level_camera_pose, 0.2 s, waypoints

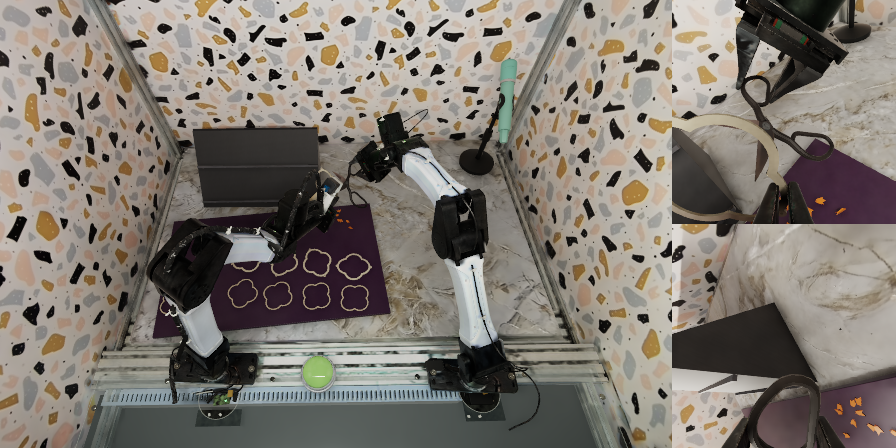R 46 785 739, -57 71 41, 52 70 -48, 39. L -22 773 611, 56 31 77, 74 23 -63, 5. Camera 928, -2 82 57, 100 2 0
R511696435443571541552570452039 L494693403556531577574523437005

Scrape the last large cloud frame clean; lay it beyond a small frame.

R511696435443571541552570452000 L495692403556530577574523437000
